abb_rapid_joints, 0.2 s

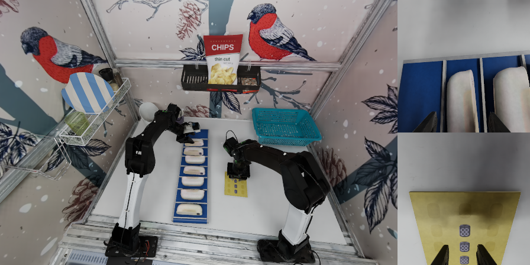R joints 29 106 72 -56 1 36, 289 -145 39, -1 0 -100, -11 -99 0, 27. L joints -13 142 132 -62 37 77, 508 84 93, 10 -64 -76, -99 4 -16, 51. Camera -102 9 802, 68 4 -73, 3 -100 -3
T_ROB_R: MoveAbsJ [29.2,106.3,72.4,-56.0,0.8,35.8], vmax, fine, tool0;
T_ROB_R: g_MoveTo 26.8;
T_ROB_L: MoveAbsJ [-13.3,141.6,131.8,-61.6,37.2,76.8], vmax, fine, tool0;
T_ROB_L: g_MoveTo 51.5;

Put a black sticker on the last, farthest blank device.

T_ROB_R: MoveAbsJ [29.1,106.9,71.8,-55.0,0.9,35.5], vmax, fine, tool0;
T_ROB_R: g_MoveTo 25.9;
T_ROB_L: MoveAbsJ [-13.1,142.2,132.3,-61.6,37.1,76.5], vmax, fine, tool0;
T_ROB_L: g_MoveTo 51.8;
